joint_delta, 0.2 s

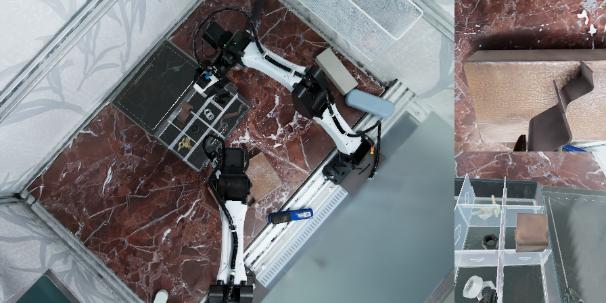R joints 5 144 127 -57 -59 -80, 514 -118 102, 6 86 -50, 99 -1 12, 49. L joints -48 109 96 -77 0 -34, 234 35 125, -1 2 -100, -26 -97 -1, 3. Camera 265 17 1157, 5 -5 -100, -74 -67 0

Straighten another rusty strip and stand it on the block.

R493549572450420495499 L499502501497501500497
